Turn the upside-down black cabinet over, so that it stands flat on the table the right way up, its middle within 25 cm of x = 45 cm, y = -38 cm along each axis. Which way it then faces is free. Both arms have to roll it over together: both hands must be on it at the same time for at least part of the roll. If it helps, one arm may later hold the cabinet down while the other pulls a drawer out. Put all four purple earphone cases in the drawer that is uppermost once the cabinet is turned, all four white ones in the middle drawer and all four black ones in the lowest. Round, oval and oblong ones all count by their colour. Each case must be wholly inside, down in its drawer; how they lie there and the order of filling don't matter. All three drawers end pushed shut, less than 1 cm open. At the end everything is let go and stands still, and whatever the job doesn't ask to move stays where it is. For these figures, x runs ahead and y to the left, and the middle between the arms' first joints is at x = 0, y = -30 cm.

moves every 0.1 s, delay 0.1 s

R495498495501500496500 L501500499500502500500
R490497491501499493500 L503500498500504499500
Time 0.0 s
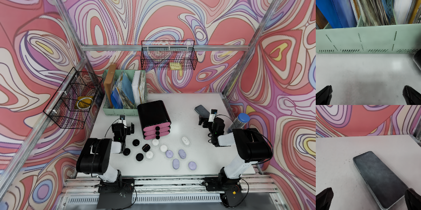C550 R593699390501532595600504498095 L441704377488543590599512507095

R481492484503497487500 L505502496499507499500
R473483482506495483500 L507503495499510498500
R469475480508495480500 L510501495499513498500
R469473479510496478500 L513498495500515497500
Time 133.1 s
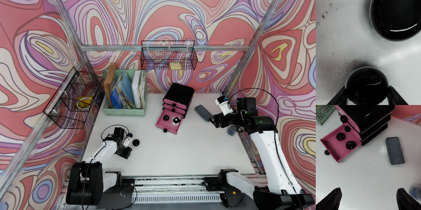C550 R582650355472573562592501540073 L449720328507599514592499462050

L502489505503500500485
L501477506504500500485
L502464505503500499490
L502454507504500499490
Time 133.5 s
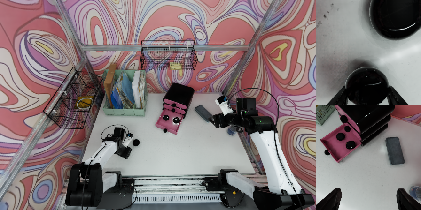C550 R582650355472573562592501540073 L449717328507599514592499462050

L509454510502499500490
L516459511
L524467516497498500490
L528473521497497499490
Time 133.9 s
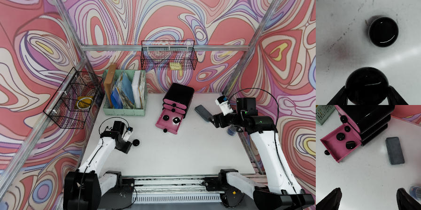C550 R582650355472573562592501540073 L452704332507598518592501461050

L530477525498496499490
L521483518500495499490
L522486521501495499490
L525487523502495500490
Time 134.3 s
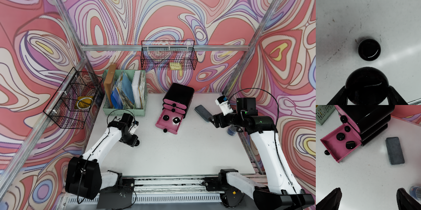C550 R582650355472573562592501540073 L460699338507599514592499462050

L533486531502496500490
L526487526503496499490
L526489527503496499490
L528491527503496499490
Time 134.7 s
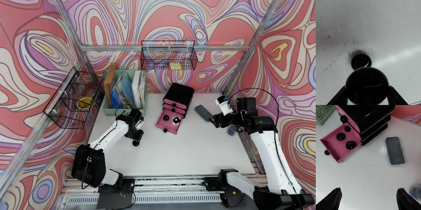C550 R582650355472573562592501540073 L468697345506599514593499463050

L536491533503497499490
L528492526503497499490
L527493526503496499490
L529494527503496499490
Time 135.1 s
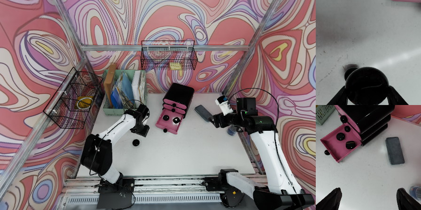C550 R582650355472573562592501540073 L477696353506599514594499465050

L536495533504497499490
L529496525503498499490
L529497524503498499490
L531497526503497499490
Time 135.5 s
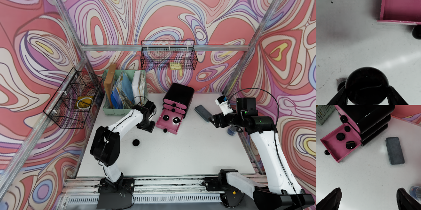C550 R582650355472573562592501540073 L485697360506599514594499466050

L537498532504497499490
L529499523503498500490
L528501521502498500490
L529502523502497500490
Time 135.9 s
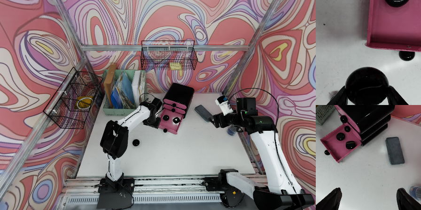C550 R582650355472573562592501540073 L494698368506599516594499467050

L536503530503497500490
L529503521503498500490
L528506519
L529507520
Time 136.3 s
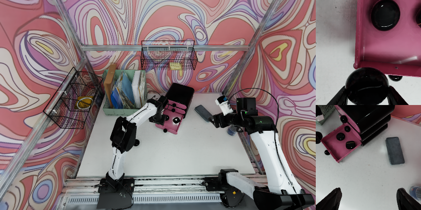C550 R582650355472573562592501540073 L503700375506598517595500469050

L528505521
L524510517
L519512512502499500490
L514520508501499500490
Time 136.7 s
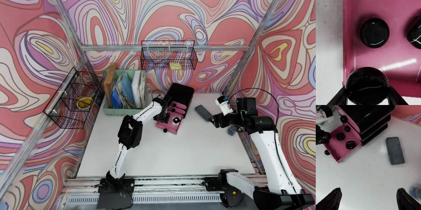C550 R582650355472573562592501540073 L510704381506598517595500469050

L511528505501499501490
L510528504
L509528504
L509522504
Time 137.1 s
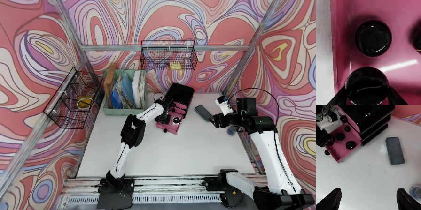C550 R582650355472573562592501540073 L512711382505599516595501470050

L509516505
L508510504502500499514
L508507502502500500513
L506493501502500499510
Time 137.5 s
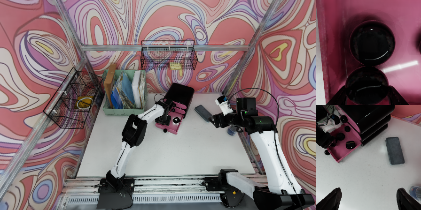C550 R582650355472573562592501540073 L512714383505598517595500470057

L504480499
L501470498
L500460498503500499500
L491463494503502499500
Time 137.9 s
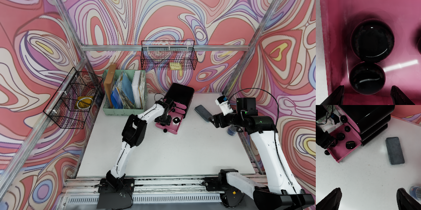C550 R582650355472573562592501540073 L512712383504599516595501470062

L482468489503503499500
L474473481504505498500
L467479478504505498500
L470482481504505497500
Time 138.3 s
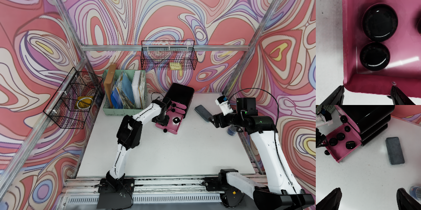C550 R582650355472573562592501540073 L505706377503599515595502468062

L475483484506506495507
L477486484506507495507
L476489480505508495500
L476490480506508494505
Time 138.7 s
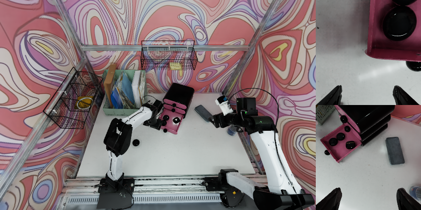C550 R582650355472573562592501540073 L493704369504599515594502465068

L476492480506507494505
L475493480506507495500
L476495481507507495500
L476497480507508495500
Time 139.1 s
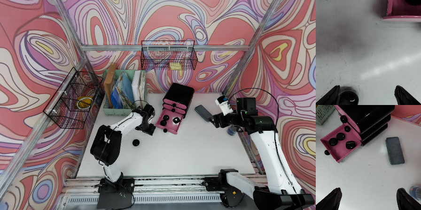C550 R582650355472573562592501540073 L481704360506598516592500462073

L476499479506508495500
L487496490506507496500
L490497492506506496500
L491498493506506496500
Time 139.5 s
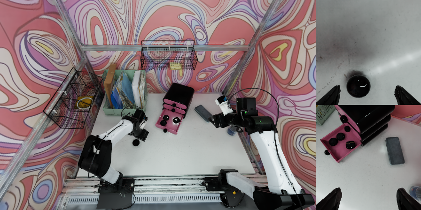C550 R582650355472573562592501540073 L472706352508598518591500459073

L488500489505505497500
L489498490505505497500
L494496494505505497500
L496496496504505497500
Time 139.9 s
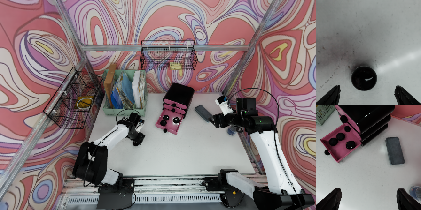C550 R582650355472573562592501540073 L466707347509598519590500457073

L498497498504504497500
L499497498504504497500
L499497497503503497500
L499496498504503497500
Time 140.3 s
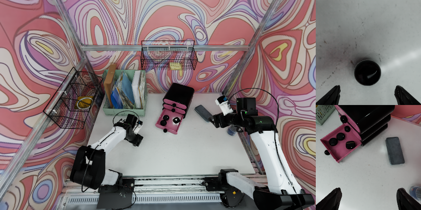C550 R582650355472573562592501540073 L464708345510598520589500455073

L499497498504503497500
L501497499503503497500
L503496501503503497500
L505495503503502497500
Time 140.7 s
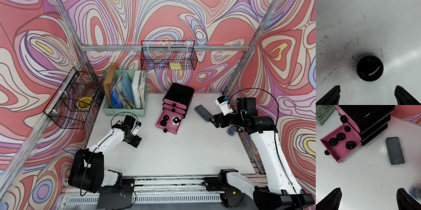C550 R582650355472573562592501540073 L462708344510597520589500454073

L505496503503502497500
L505496503503502497500
L505495503503502497500
L504496503503501498500
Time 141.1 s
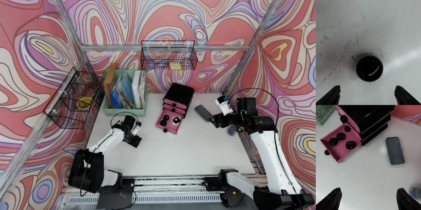C550 R582650355472573562592501540073 L462707344511597521588500453073

L503497502
L502500501
hold
hold
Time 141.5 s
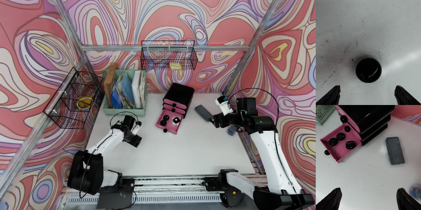C550 R582650355472573562592501540073 L463707344513597523588500453073

hold
hold
L501513500499500500500
L502526500
L503533501
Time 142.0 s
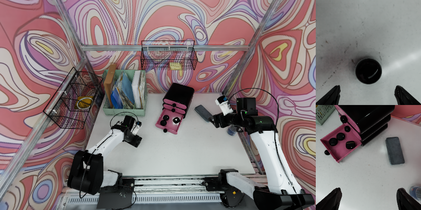C550 R582650355472573562592501540073 L463708344513596523588500453073

L504533504
L505523508
L504516509
L503510508501500499461
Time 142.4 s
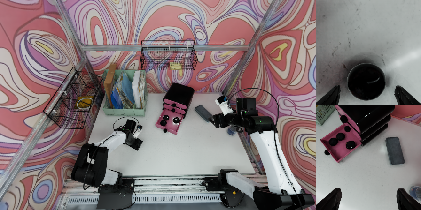C550 R582650355472573562592501540073 L463718344512597521588499453073

L503508505500499500461
L502505503500500500480
L501505501499499500485
L501493501499499500485
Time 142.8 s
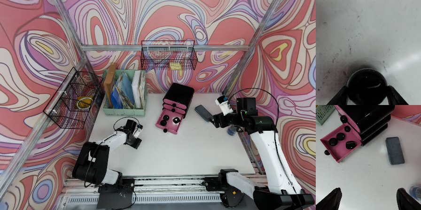C550 R582650355472573562592501540073 L464719345513596523588499453050

L500480502500499500485
L500468500
L500457501
L509454505502499499490
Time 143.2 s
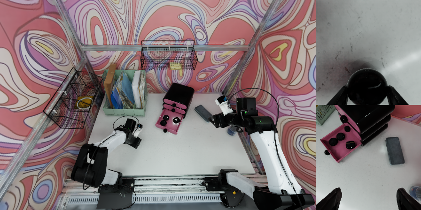C550 R582650355472573562592501540073 L463714345513596523588499453050

L516457505500498499490
L526466509499498499490
L531473512499496499490
L531480515499495500490
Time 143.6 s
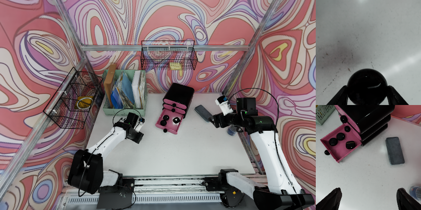C550 R582650355472573562592501540073 L470701349517595527587499451050

L532487518499494501490
L532489521500494501490
L534490523502494500490
L525492519502494500490
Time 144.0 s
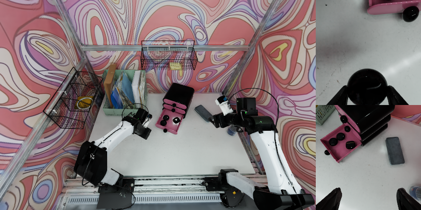C550 R582650355472573562592501540073 L482697353518595526587497451050

L526494520503494500490
L530495524504494500490
L538495528505495500490
L530495524505496500490
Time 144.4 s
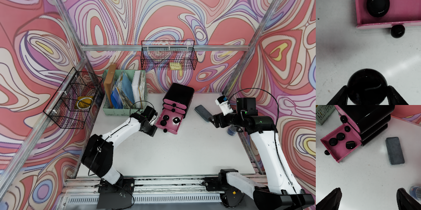C550 R582650355472573562592501540073 L492696357518595527588496453050

L530496524505495500490
L531497525505495500490
L539499528505495500490
L530500522504496500490
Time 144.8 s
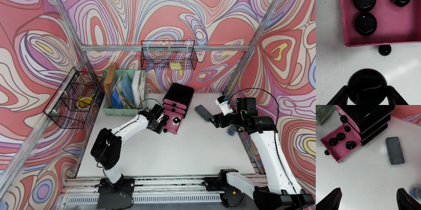C550 R582650355472573562592501540073 L503696362519594529589496454050

L529502522504495500490
L531503523505495501490
L539505527505495501490
L530505521505496501490
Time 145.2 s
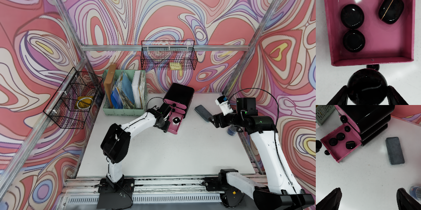C550 R582650355472573562592501540073 L513698367519593531589497455050

L528507520504496501490
L528508522505495501490
L526506522505495501490
L522512517504496502490
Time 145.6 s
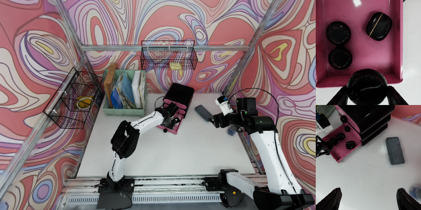C550 R582650355472573562592501540073 L523700372520592533590497456050

L515515514503496502490
L511519517503497502490
L510524518503497501490
L509523517504497501490
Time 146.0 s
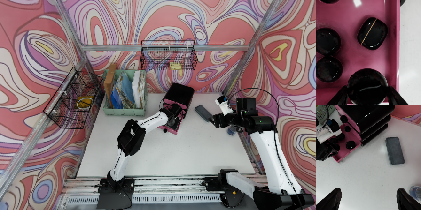C550 R582650355472573562592501540073 L527706374518593533590498456050

L509521517504497501490
L507514516504497500490
L506511515504498500490
L505505513504498500514
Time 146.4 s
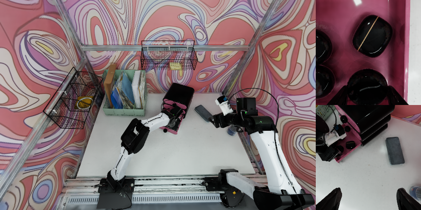C550 R582650355472573562592501540073 L529712376518593533590498457050

L504502512504498500513
L500492506503498501510
L496484501503498502500
L493474497502498502500
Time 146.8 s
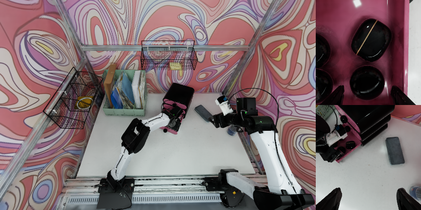C550 R582650355472573562592501540073 L530713377519592534590498457062

L490464494503497501500
L483458491504496497500
L476459488506495494500
L469470481505495492500
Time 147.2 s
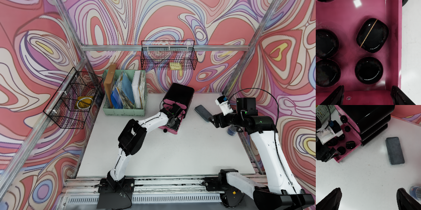C550 R582650355472573562592501540073 L527705374519592535590497457062

L470479480505496489500
L475493486506496489500
L482503492507497488500
L493512499509498489500
